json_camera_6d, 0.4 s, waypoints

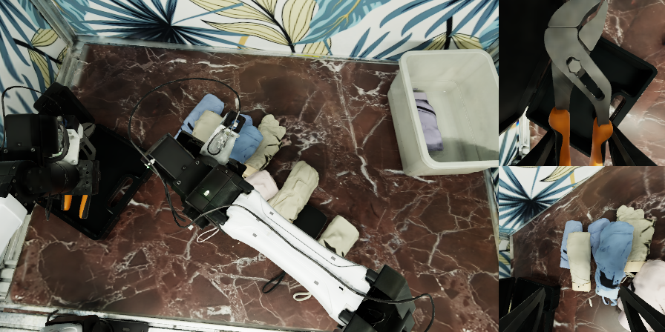R -83 -30 655, -4 -40 92, 85 47 25, 93. L -351 20 671, -12 0 99, 99 2 12, 56. Camera 764, 0 -32 -95
{"right": {"position": [-0.083, -0.030, 0.655], "rotation": [0.532, -0.785, -0.316, 0.846, 0.474, 0.246], "gripper": 0.093}, "left": {"position": [-0.351, 0.020, 0.671], "rotation": [0.021, -1.000, -0.001, 0.993, 0.021, 0.120], "gripper": 0.056}}

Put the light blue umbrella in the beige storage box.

{"right": {"position": [-0.063, -0.021, 0.685], "rotation": [0.573, -0.756, -0.316, 0.809, 0.582, 0.076], "gripper": 0.094}, "left": {"position": [-0.328, 0.021, 0.673], "rotation": [-0.002, -0.999, 0.036, 1.000, -0.002, 0.004], "gripper": 0.015}}
